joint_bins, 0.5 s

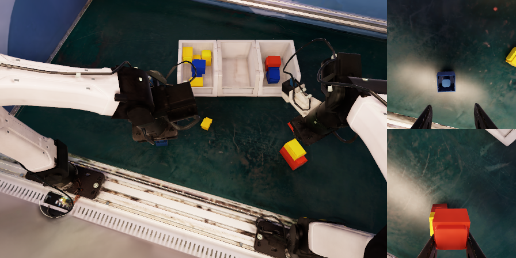R joints 10 77 54 -53 -1 -35, 258 -258 113, 21 5 -98, 70 -71 11, 31. L joints -59 87 56 -53 -12 -81, 168 89 87, 24 3 -97, 37 -93 6, 50. Camera -87 -78 699, 42 13 -90, 28 -96 -1

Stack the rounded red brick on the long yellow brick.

127 134 124 128 129 129 0 125 134 122 136 123 125 132
